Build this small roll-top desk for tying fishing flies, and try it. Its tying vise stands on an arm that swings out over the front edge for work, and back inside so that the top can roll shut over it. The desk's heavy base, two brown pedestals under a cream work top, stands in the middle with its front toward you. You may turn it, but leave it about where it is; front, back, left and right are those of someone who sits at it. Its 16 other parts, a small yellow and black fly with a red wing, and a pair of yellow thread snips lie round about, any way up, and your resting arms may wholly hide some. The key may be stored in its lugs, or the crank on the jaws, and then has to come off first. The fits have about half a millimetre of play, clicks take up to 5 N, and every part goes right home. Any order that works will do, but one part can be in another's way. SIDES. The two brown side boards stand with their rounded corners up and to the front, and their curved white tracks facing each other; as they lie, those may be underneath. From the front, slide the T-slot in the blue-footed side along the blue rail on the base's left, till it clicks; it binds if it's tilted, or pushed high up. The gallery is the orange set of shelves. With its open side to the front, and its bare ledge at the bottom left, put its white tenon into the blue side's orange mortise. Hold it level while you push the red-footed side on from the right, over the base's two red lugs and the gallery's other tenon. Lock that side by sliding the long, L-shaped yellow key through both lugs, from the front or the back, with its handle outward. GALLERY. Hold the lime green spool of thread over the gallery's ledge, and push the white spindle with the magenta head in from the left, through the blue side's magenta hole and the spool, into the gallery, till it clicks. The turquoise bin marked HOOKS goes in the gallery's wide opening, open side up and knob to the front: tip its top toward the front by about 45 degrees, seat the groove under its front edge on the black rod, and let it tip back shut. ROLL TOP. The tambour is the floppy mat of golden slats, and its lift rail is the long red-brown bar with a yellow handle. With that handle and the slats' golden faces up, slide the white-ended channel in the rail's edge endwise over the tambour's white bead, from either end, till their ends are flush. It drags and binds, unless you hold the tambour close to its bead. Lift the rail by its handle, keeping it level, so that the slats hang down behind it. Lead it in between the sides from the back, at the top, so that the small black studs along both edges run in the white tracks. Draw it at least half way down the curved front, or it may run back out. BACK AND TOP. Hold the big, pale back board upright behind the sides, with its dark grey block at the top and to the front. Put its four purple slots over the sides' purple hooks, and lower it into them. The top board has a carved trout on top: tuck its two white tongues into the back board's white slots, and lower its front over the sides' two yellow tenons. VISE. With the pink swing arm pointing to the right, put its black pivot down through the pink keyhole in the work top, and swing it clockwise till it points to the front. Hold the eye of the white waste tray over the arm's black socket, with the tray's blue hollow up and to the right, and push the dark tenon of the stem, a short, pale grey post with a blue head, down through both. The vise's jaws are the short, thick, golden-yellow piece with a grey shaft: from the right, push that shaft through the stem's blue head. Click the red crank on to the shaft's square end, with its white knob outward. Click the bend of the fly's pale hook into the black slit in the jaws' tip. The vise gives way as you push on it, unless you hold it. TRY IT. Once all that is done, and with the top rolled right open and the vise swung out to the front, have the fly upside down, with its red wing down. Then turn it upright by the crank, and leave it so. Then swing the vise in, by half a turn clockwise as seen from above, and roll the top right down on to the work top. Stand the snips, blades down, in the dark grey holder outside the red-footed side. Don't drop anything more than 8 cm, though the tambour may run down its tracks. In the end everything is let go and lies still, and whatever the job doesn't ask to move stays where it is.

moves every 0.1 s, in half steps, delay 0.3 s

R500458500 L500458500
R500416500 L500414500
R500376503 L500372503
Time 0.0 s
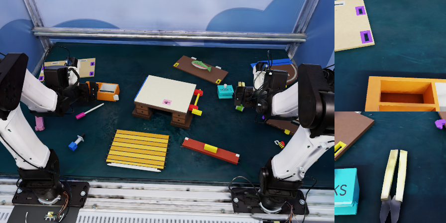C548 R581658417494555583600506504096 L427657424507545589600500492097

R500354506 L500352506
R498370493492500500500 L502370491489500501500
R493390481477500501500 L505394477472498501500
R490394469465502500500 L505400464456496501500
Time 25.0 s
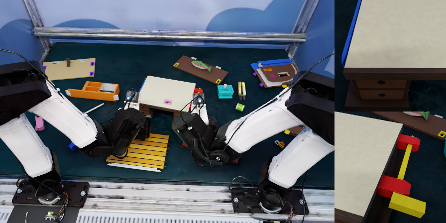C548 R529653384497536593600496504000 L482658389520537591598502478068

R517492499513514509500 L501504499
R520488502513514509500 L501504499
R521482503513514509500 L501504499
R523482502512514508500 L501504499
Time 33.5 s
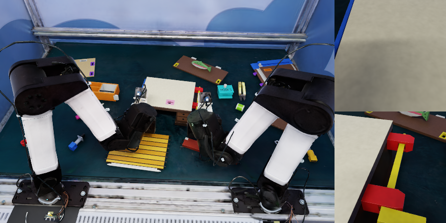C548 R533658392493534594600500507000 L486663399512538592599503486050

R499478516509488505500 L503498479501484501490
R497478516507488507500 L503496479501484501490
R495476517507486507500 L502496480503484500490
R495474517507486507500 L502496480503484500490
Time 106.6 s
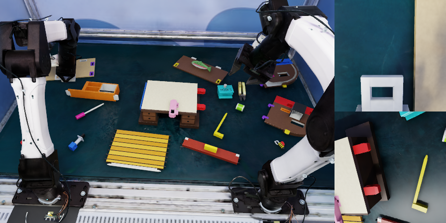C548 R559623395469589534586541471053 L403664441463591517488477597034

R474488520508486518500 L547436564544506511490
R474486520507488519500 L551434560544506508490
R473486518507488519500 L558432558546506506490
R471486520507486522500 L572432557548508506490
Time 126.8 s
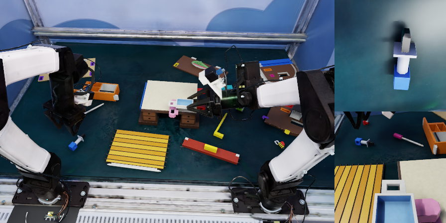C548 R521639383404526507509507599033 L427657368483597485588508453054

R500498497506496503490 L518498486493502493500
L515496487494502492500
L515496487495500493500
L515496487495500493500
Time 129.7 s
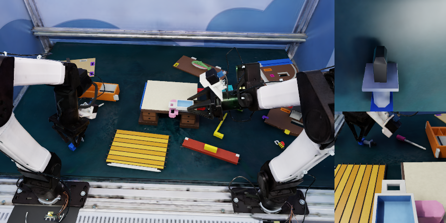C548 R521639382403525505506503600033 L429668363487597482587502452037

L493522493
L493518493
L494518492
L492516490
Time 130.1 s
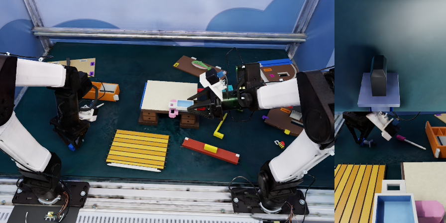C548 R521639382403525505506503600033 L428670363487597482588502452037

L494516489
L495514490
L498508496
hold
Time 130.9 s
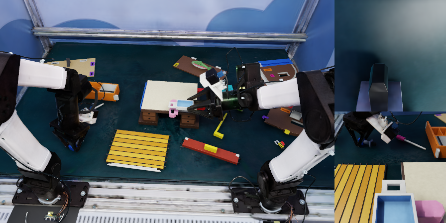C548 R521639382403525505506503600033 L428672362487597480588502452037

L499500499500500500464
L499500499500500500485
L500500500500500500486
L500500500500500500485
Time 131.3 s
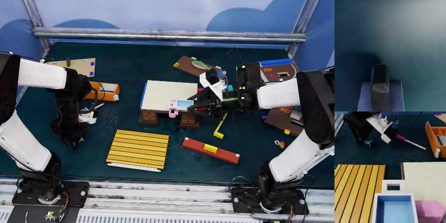C548 R521639382403525505506503600033 L428672362487597480588502452016

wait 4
L500476497
L500454497
L501428501500508500490
L503410508503516500490
L505424510501532501490
L503446503499544501490
L501472501496552504490
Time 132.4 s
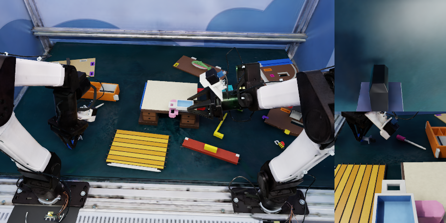C548 R521639382403525505506503600033 L428667362487597480587501451016

L499484507499556504490
L501490517503558503490
L501494523503558503490
L503498527504560501490
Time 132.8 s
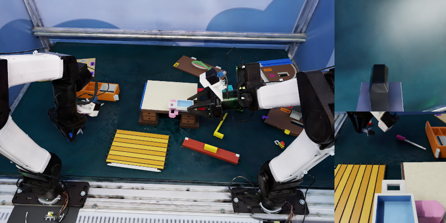C548 R521639382403525505506503600033 L429661363485597482577500436016

L503502527506560503490
L504506525506560503490
L503508524504560501490
L503508524504560501490
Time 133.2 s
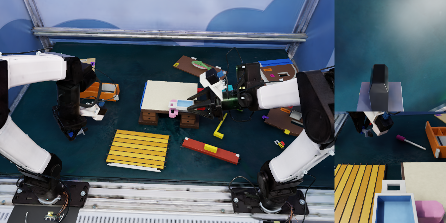C548 R521638382403525505506503600033 L429661365480597486557500418016

L504506525504560501490
L507508525507562501490
L508508526507562501490
L507508525507558501490
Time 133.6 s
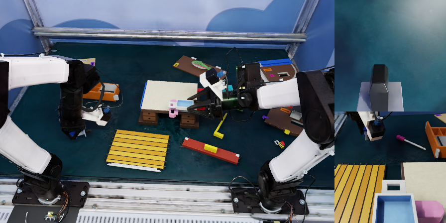C548 R521638382403525505506503600033 L430663367477597492532499405016

L507504528508554500490
L507508525508540500490
L507510522508530500490
L507514517508518500490
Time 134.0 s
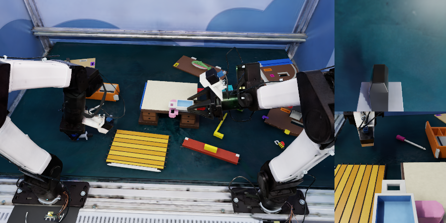C548 R521638382403525505506503600033 L430666369476597498505499400016

L506514514506512500490
L506514514506508500490
L506514514506506500490
L506516511504506501490
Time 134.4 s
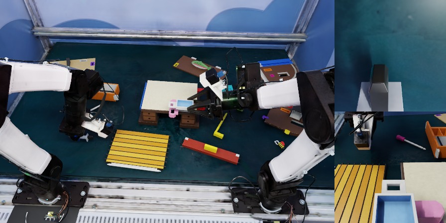C548 R521638382403525505506503600033 L431669370477597502492500400016

L505518510504504501490
L505512510
L505506510
L505500510
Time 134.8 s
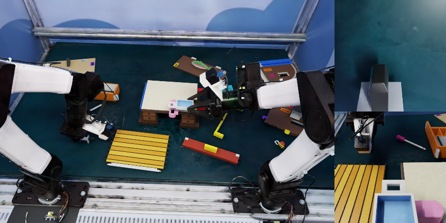C548 R521638382403525505506503600033 L431671371477597502491500400016

L505500510
L506500508
L505500507
L503500503
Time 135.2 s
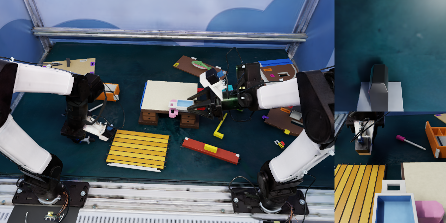C548 R521638382403525505506503600033 L431672371477597503490501400016

hold
hold
L501500501500500500516
L501500501500500500516
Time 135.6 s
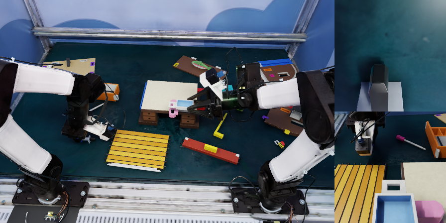C548 R521638382403525505506503600033 L431672372476597504489502401016

L501500501500500500514
hold
hold
hold
hold
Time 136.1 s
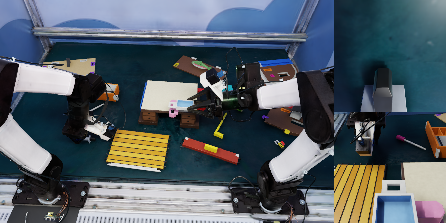C548 R521638382403525505506503600033 L431673372476597505489502401030

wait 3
L506472497
L514446496
L520424499501496499500
L520412499504488496500
L509434490503470494500
L499456483500456492500
L496478480498448490500
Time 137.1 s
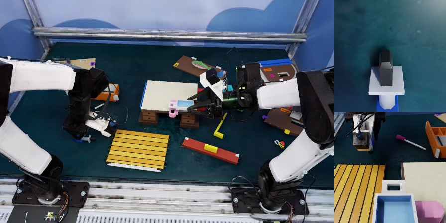C548 R521638382403525505506503600033 L434666373476597505487502401030

L498486485501442487500
L500488492504440487500
L501490496505438486500
L503490500506438487500
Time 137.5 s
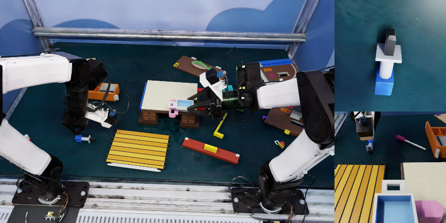C548 R521638382403525505506503600033 L434660371477597502504503400030

L503490500506438487500
L503492503506438487500
L503492503505438486500
L503492503504438487500
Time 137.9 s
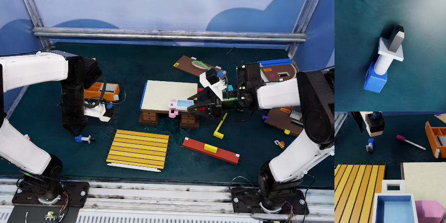C548 R521638382403525505506503600033 L433660370481598496531502405030

L503492503504438487500
L504494504504438490500
L504496504502438489500
L504496504502438489500
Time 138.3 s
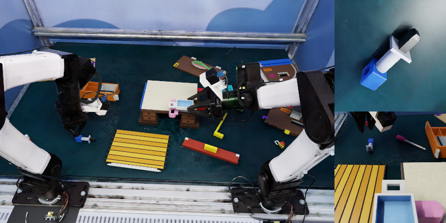C548 R521638382403525505506503600033 L432660369488599492560501420030

L503496503501436490500
L503496503501438490500
L503496503498438490500
L503498503498438490500
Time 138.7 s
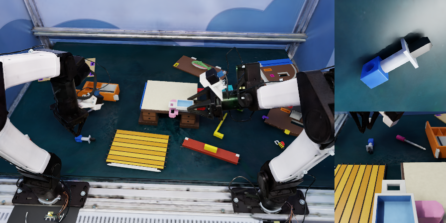C548 R521638382403525505506503600033 L431660369493599490577500437030

L503498503498438490500
L503498503497438492500
L503500503495438490500
L503500503495438490500
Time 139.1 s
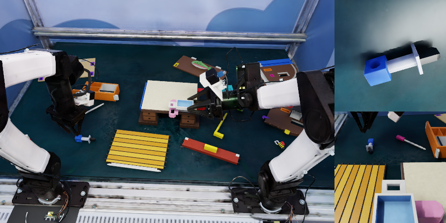C548 R521638382403525505506503600033 L431660368499599489592497461030

L503500503492438490500
L503500503492438490500
L501500501492438490500
L500498503492438490500
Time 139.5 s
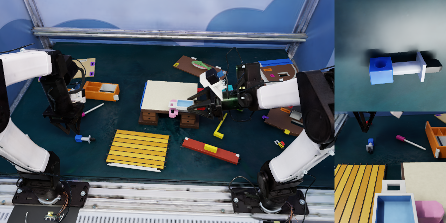C548 R521638382403525505506503600033 L430660368506599488599493492030

L500500503491438492500
L501500501490438491500
L503500503490440491500
L501500501490440491500
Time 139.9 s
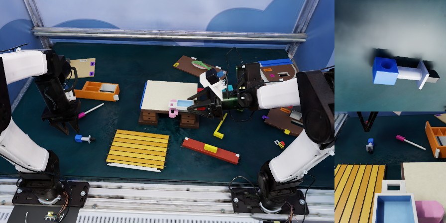C548 R521638382403525505506503600033 L430660368513598487597490520030

L501500501487440491500
L501500501487438491500
L501500501485438489500
L501498501485438489500
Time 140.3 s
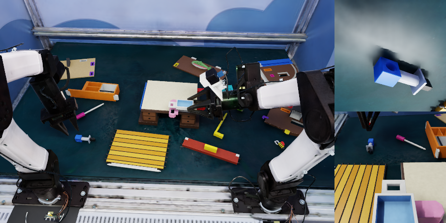C548 R521638382403525505506503600033 L430660368519597487589489543030

L501498501485440489500
L501498501485440489500
L501498501484440488500
L501498501484440488500
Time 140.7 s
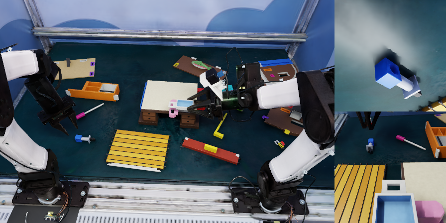C548 R521638382403525505506503600033 L429659369525596488573489567030

L501498501481440488500
L501496501481440488500
L500496500480440487500
L499494501481440485500
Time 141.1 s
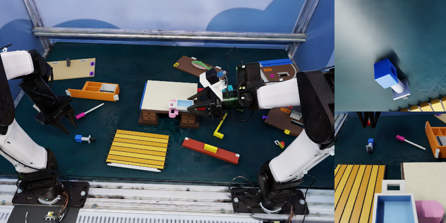C548 R521638382403525505506503600033 L429659369532594491552491585030

L500494500481440485500
L503496500484456488500
L506498497487472491500
L505498494491484492500
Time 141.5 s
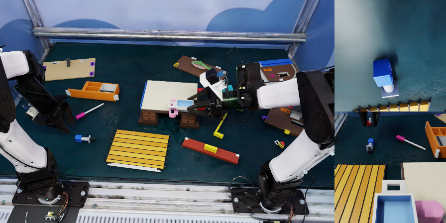C548 R521638382403525505506503600033 L428658370538592494527495596030

L504498496494490495500
L503498494496492496500
L503498494496492496500
L503500494496494496500
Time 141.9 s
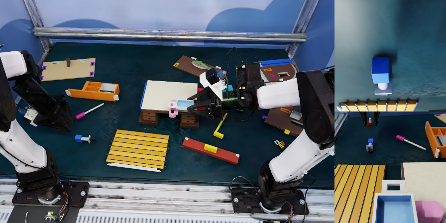C548 R521638382403525505506503600033 L429658370541591495515499599030

L501500496
L501502496
hold
hold
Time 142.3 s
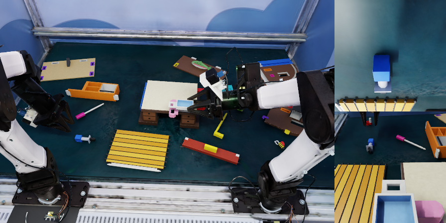C548 R521638382403525505506503600033 L429658370543590495512500599030

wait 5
L508522500502502518506
L514540499504502531506
L510536504506502532500
L500532518512498532500
L491530527514494529500
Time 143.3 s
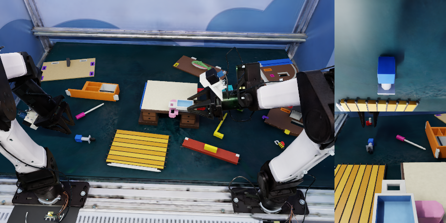C548 R521638382403525505506503600033 L431661367540591491513504599036

L493526520511496524500
L494522522512496516500
L494518524513496512500
L497518521513498509500
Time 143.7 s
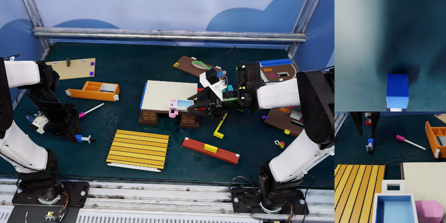C548 R521638382403525505506503600033 L433666367531595490513506599036

L498512520512500508500
L498510520510502507500
L498512520510502507500
L499516516507502507500
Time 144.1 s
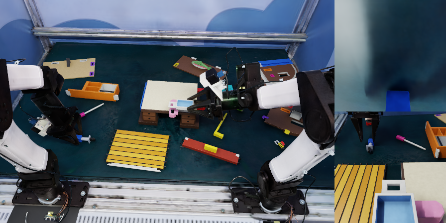C548 R521638382403525505506503600033 L433669367528596492511505599036

L501518514507502507500
L498512514506502505500
L497506516507502507500
L497504516507502507500
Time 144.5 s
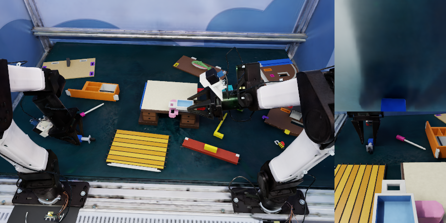C548 R521638382403525505506503600033 L433671367527596493511504599036

L495502514506502505500
L496502513506502505500
L496502513506502505500
L498500511506502505500
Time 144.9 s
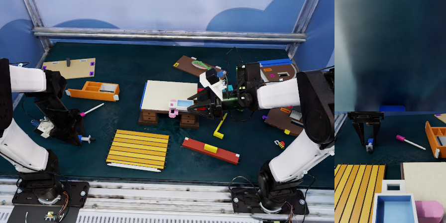C548 R521638382403525505506503600033 L433672368527596494510503599036

L498500509
L499500504
hold
hold
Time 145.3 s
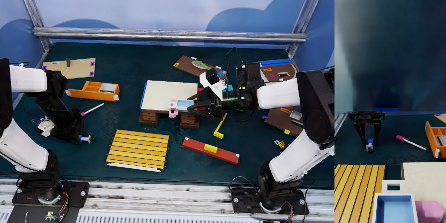C548 R521638382403525505506503600033 L433672369525597495511502599036

hold
L501498499500500500465
L501498499500500500465
L500498500500500500485
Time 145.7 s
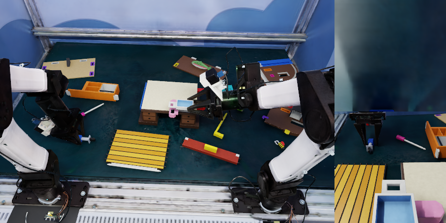C548 R521638382403525505506503600033 L433673369524597496511501599036

L500498500501500499486
L500498500501500499485
hold
hold
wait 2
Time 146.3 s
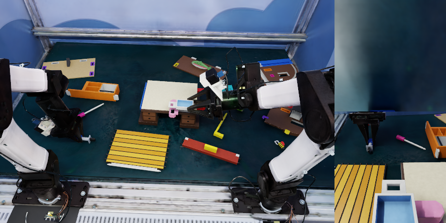C548 R521638382403525505506503600033 L433672369524597496511501599016

R500514500 L501476499
R500526500 L501452499
R500538500 L488428492500504503490
R500544497 L477414487503508506490
R500532497 L475432483500508506490
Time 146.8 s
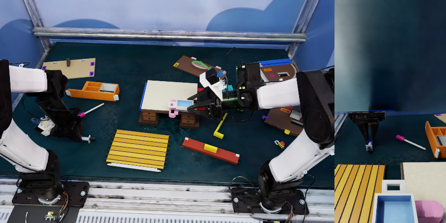C548 R521639382403525505506503600033 L433671369524597496511501599016

R500518497 L479454478498514509490
R500506497 L482470484498518511490
R500506494 L484472494502522515490
R501508493 L482468502508524518490
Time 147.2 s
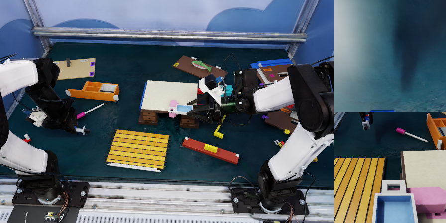C548 R521644382403525505506504600033 L431660369523597500513497599016

R501508493 L484468515514530523490
R500506494 L489470525518538527490
R500504497 L495474536521542530490
L497476545524542533490
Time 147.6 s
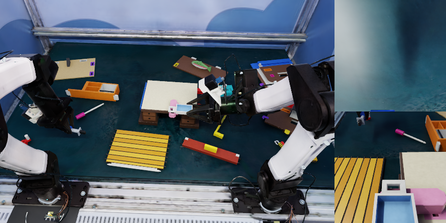C548 R521644382403525505506502600033 L429657367517599499522497597016

L503478556529542534490
L508478566531542534490
L516476571534540534490
L519474577537538534490
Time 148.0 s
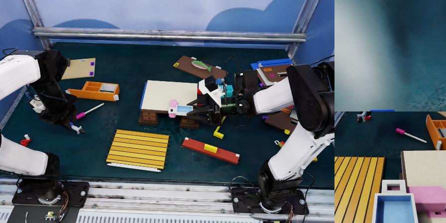C548 R521645382403525506506502600033 L430655370505600504543494590016

L528472579538538532490
L532472580540536531490
L541470580540536531490
L548468578541534529490
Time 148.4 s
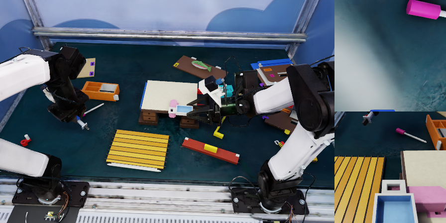C548 R521645382403525506506502600033 L434654376493598517563491577016

L556462578544534529490
L562458575545534527490
L569452570548532527490
L574446567549532526490
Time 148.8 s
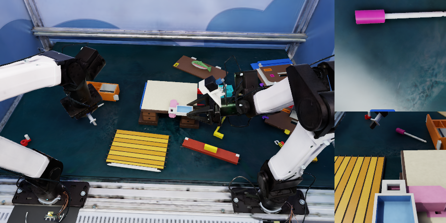C548 R521645382403525506506502600033 L442652384485593534581492558016

L581442560549530523490
L583438554552528520490
L562446545542518513490
L563444538542516513490
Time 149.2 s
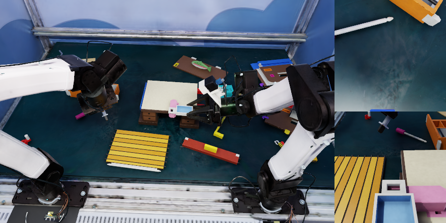C548 R521645382403525506506502600033 L452649388484585550591493540016

L571440532543516512490
L569444528540514512490
L576442520540514509490
L574438516543514509490
